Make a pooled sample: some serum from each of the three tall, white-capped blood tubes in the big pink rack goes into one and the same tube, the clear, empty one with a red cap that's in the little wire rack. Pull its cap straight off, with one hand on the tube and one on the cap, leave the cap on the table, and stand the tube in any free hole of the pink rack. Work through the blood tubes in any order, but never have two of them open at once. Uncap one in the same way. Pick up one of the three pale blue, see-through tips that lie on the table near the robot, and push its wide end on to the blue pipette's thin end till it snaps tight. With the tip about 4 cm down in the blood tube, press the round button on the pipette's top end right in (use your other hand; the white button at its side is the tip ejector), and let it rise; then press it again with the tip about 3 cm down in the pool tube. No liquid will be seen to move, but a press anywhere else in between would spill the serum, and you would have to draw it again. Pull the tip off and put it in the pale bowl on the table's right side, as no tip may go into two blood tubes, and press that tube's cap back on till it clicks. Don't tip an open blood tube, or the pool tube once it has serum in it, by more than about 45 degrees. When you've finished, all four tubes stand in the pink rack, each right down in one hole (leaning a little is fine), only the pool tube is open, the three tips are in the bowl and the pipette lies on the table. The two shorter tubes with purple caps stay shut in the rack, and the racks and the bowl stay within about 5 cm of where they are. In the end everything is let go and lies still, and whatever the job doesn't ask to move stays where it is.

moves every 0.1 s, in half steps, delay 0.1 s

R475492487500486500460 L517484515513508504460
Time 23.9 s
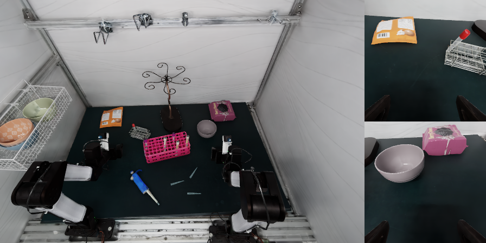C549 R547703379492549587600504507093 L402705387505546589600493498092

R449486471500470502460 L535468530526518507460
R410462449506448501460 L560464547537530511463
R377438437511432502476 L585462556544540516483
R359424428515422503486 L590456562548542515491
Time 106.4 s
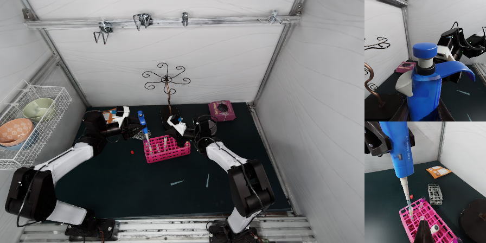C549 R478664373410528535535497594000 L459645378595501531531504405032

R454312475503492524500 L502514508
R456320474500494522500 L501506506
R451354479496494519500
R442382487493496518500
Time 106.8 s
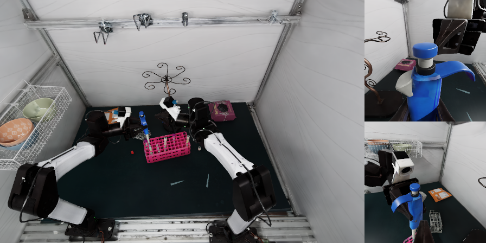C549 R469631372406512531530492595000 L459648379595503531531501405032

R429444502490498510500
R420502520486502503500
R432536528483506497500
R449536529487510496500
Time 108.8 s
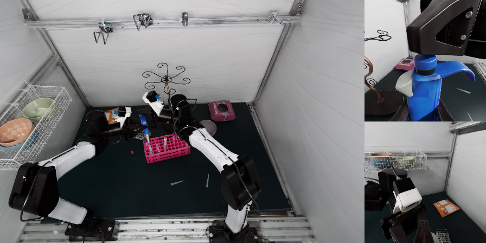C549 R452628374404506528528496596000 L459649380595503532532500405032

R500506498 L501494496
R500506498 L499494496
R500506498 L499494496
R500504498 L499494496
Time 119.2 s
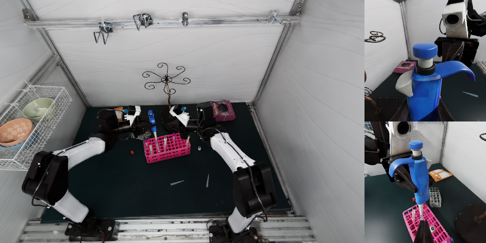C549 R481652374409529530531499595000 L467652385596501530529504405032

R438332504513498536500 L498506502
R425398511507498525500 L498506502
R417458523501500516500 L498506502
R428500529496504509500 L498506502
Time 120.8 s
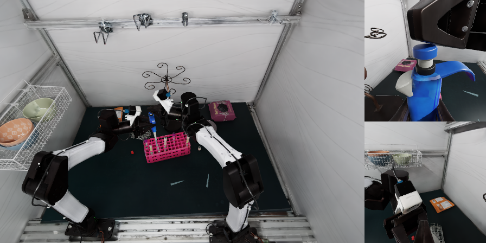C549 R461630378404506528528496596000 L467653386595503531531503405032

R494520501 L500496498
R494518501 L502496498
R496514501 L502496498
R496508501
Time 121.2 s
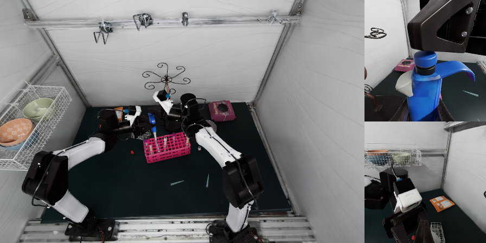C549 R461631379404506529529497596000 L467653386595503531531503405032

R498506500
R500504500
R500504500
R500504500
R500504500
R500504500
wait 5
R500496500
R500486500498500498500
R500474498
R500462498
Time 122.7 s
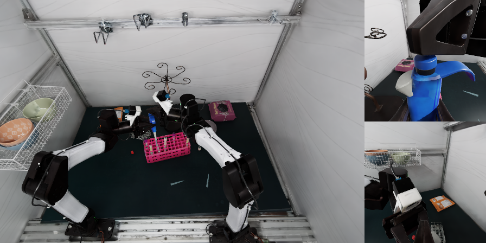C549 R461632379405507529529498596000 L467653386595503531531503405032

R513456491502498500500
R527450484
R565444477507498503500
R597432464511498504500
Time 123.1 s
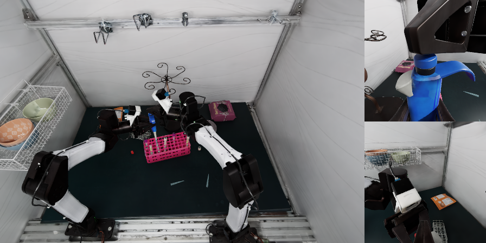C549 R460631378405509529529500596000 L467652386595502530530504405032

R611444451515498505534 L496488493502500498490
R600458439520498506534 L493472485505500497490
R560504425522492508522 L491454475509500496490
R533536418524488507500 L489444465511500496490
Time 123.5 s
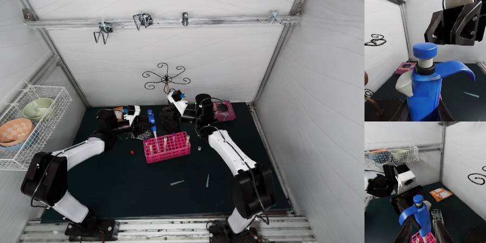C549 R475631376406511531532504595033 L467650385595501530530506405032

R518554419526488509500 L491452457506504499490
R515552424531490510500 L494464450500508500490
R510536427535486513500 L499482433487518505490
R502526428538482515500 L502492418477526509490
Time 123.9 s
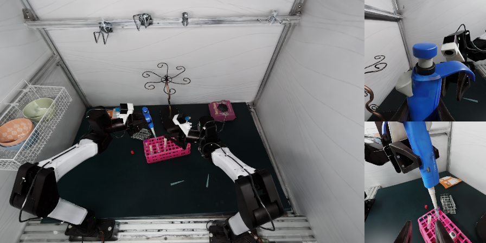C549 R480655363404514526528509596033 L465636377596494526527516405032

R481514445536474519500 L505500415472528512490
R462514461533466520500 L508502419472528512490
R451514479528462519500 L510506439476524511490
R452512483524462518500 L507508456478518511490
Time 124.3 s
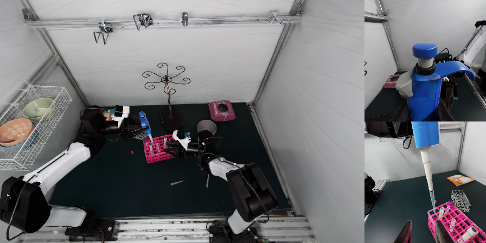C549 R477669355402509515516507599033 L466631364599497513514512402032

R461490489524470518500 L505514476481510508490
R467470496526476517500 L504518487485504507490
R467450500527484515500 L503518495487502505490
R466444503525490513500 L504516497489500504490
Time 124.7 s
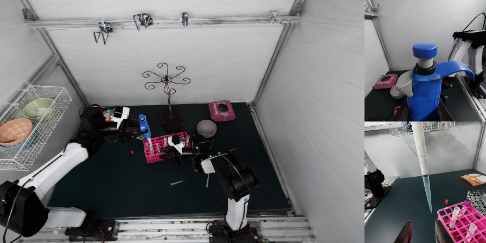C549 R471678353400505502502508600033 L466631360600499508508508401032

R460446502522494510500 L504514499489500504490
R456454505518496509500 L502514500489500504490
R461460508516500509500 L502512500491500504490
R467464511514502507500 L500508502
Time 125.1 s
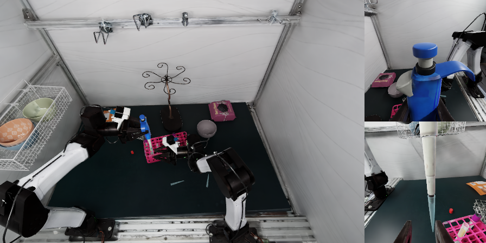C549 R465675350400503496496504600033 L467632360600501507507505400032

R482464514514504507500 L500504502
R491460516516504507500
R495460517516504507500
R495460517514502507500
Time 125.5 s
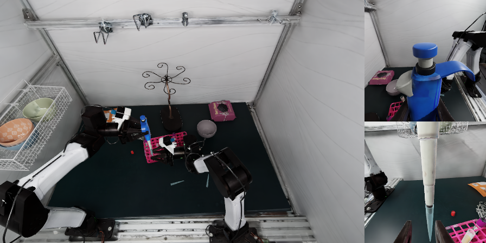C549 R463676350400503496496504600033 L467633360600502507507503400032

R497460515514502507500
R497462515514502507500
R498468511511502506500
R500476508509502504500
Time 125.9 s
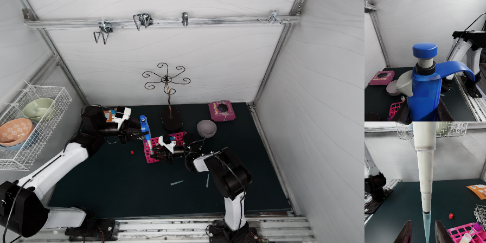C549 R462674351400502496496501600033 L467633360600502507507503400032

R501482504507502505500
R502484502507502503500
R502488502
R502490502
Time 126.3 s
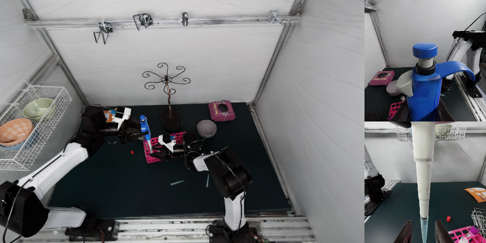C549 R462672352400501497497499600033 L467633360600502507507503400032

R502492500
R502492500
R502492500
R502496500
hold
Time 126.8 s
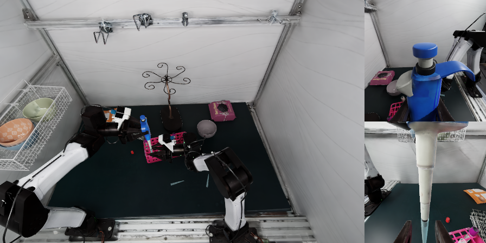C549 R462671352400500497497497600033 L467633360600502507507503400032

hold
hold
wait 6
R500502498498500500467
R500502498500500500467
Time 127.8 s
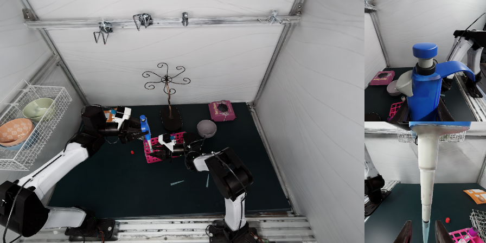C549 R462671352400500497497497600033 L467633360600502507507504400032

R500502498500500500487
R502502498500498500494
R502502498500498500494
R500502498500498500494
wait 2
R502520498491498496494 L502472491514500497490
R501536496484498493494 L502442481528502496490
R503556493477498488494 L504410467542506494490
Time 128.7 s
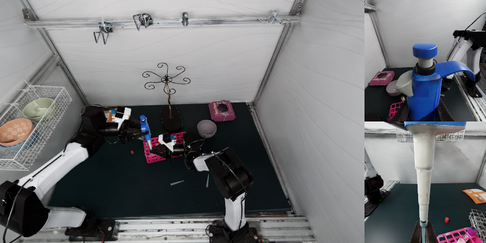C549 R462671352400500498498497600007 L467633360600502507507504400032

R504576489468498482494 L500378451557508489490
R506602489456498476494 L497352435568510484490
R507628484445498470494 L494328420581512478490
R507634482443498471494 L491336422577512478490
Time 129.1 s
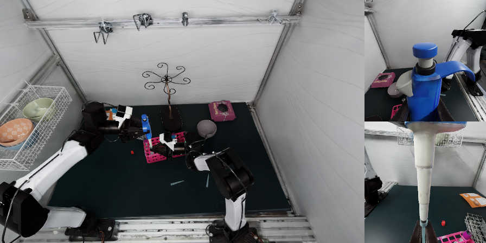C549 R462668353400498499499492600007 L469629359600504506506509401032

R504638481441496469494 L487344425573512477490
R500626482447496472494 L485378448555508479490
R499612486454496476494 L484410471537504480490
R498596488464496481494 L483440485523502483490
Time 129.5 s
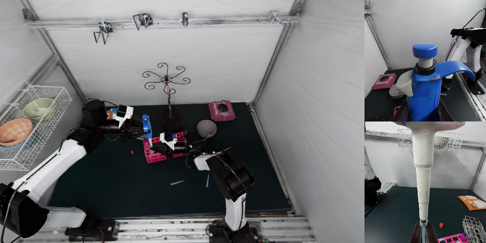C549 R463667353400496499500490599007 L470628358600506506505511401032

R496580491471496485494 L483470497509500486490
R494574491475496487494 L484488501502502489490
R494564491480496490494 L486502503495502493490
R496554491484496491494 L488504500495502493490
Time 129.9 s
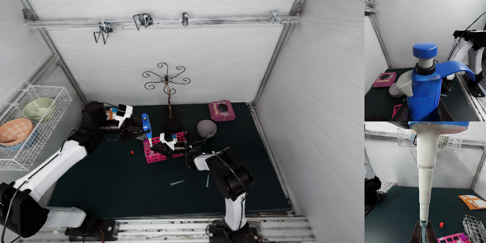C549 R463667353400496499500491600007 L469629359600504508508508401032

R496550493486496493494 L490508500493502495490
R496548493486498493494 L491506498495504497490
R496544493486498493494 L493502497
R496542493486498493494 L493502495
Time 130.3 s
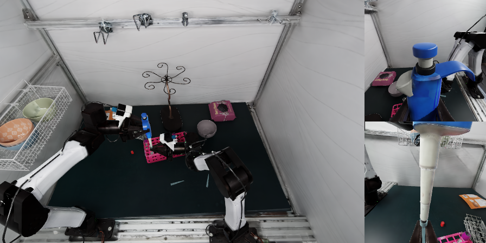C549 R462669353400497499499491600007 L468630360600503508508505400032

R496542493486498493494 L493500495
R496540493486498493494 L493500495
R496540493486498493494 L493500495
R497540495486498493494 L493500495
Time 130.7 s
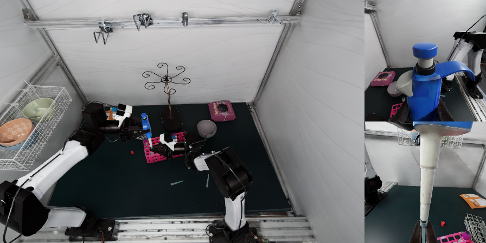C549 R462669353400497499499492600007 L468630360600503508507504400032

R497536496489498494494 L495496495
R500530498491500494494 L497490495
R502524500491500494494 L499486494505502497490
R502522500491500494494 L499484494505502497490
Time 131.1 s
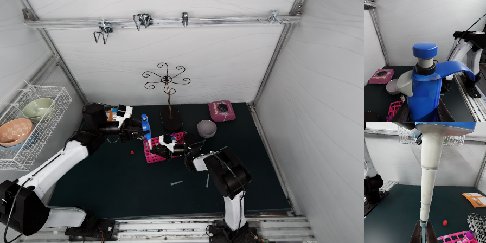C549 R462671352400498498498493600007 L467632360600504507507501400032

R502520500491500496494 L499482494507502496490
R502520502491500496494 L499482494507502496490
R502520502491500496494 L499484494507500496490
R502522502491500494494 L499486494505500497490
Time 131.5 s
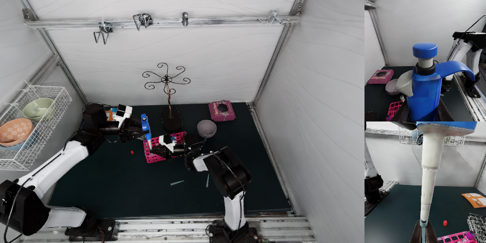C549 R462671352400497498498492600007 L467632360600503507507501400032

R502522502491500494494 L499486496505500497490
R502522502491500494494 L501488496506500499490
R502524502491500494494 L501488494506500499490
R502524502491500494494 L501488494506500499490
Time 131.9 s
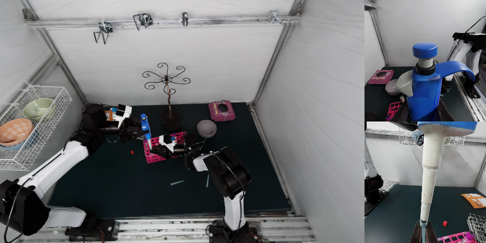C549 R462670352400497498498492600007 L467632360600503507507501400032

R502524502491500494494 L501488494506500499490
R502524502491500494494 L501488496506500499490
R502524502489500494494 L501490496506500499490
R502526502488500492494 L500492498
R502526502488500492494 L500492498
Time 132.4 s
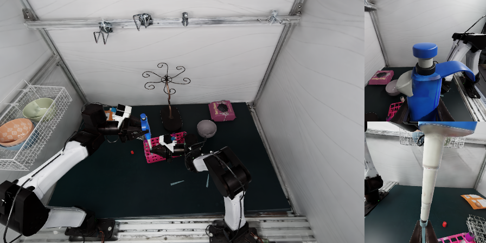C549 R462670352400496497498491600007 L467631360600503507507501400032

R502528502486500493494 L500494500
R502528502486500493494 L500494500
R502528502486500493494 L500494500
R502530502486500491494 L500496502
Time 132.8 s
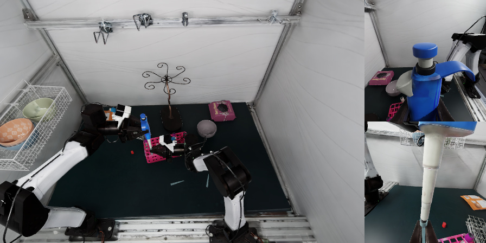C549 R462670352400496497498490599007 L467631360600502507507502400032

R502530502486500491494
R502530502486500491494
R502530502486500491494
R502532502486500491494
R502532502486500491494
R502530502486500491494
R502530502486500491494
R502530502486500491494
R504564499470500484494 L502442479527502494490
R505598497456500476494 L504386456553506489490
R510634488442500467494 L502324416580512482490
